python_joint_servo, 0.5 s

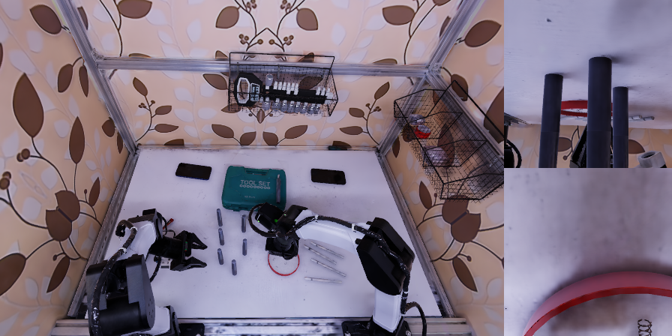R joints 49 112 77 -52 0 59, 240 -29 27, 3 2 -100, -18 -98 -3, 27. L joints 12 84 45 -63 49 -78, 207 220 89, 3 -76 -65, 100 7 -3, 50. Camera -107 92 909, 63 -3 -77, -2 -100 3
right.servo_j([0.852, 1.962, 1.344, -0.915, 0.008, 1.034])
right.gripper.move(0.027)
left.servo_j([0.215, 1.465, 0.784, -1.094, 0.849, -1.354])
left.gripper.move(0.050)

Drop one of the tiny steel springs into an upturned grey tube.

right.servo_j([0.848, 1.965, 1.351, -0.932, 0.006, 1.020])
right.gripper.move(0.026)
left.servo_j([0.047, 1.421, 0.692, -0.805, 0.860, -1.643])
left.gripper.move(0.049)
